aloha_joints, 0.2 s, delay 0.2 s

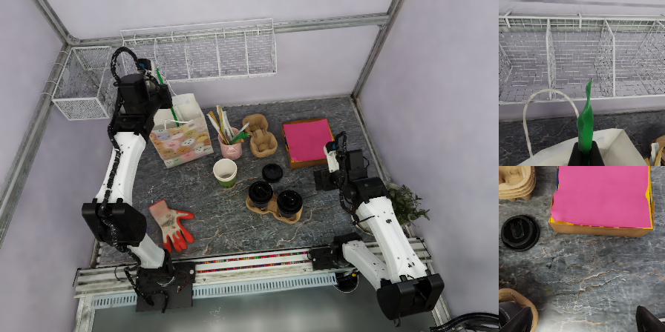R joints 6 49 47 -49 -1 -2, 246 -277 185, 62 8 -78, 13 -99 0, 82. L joints -6 97 100 -23 2 -2, 521 244 372, 93 -14 -35, -13 -99 6, 5. Camera -145 6 979, 49 -2 -87, -9 -100 -2
[-0.099, 1.688, 1.741, -0.400, 0.036, -0.033, 0.05, 0.103, 0.861, 0.826, -0.864, -0.019, -0.036, 0.89]

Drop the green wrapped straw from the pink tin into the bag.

[-0.104, 1.668, 1.738, -0.392, 0.041, -0.034, 0.03, 0.103, 0.861, 0.826, -0.864, -0.019, -0.036, 0.89]
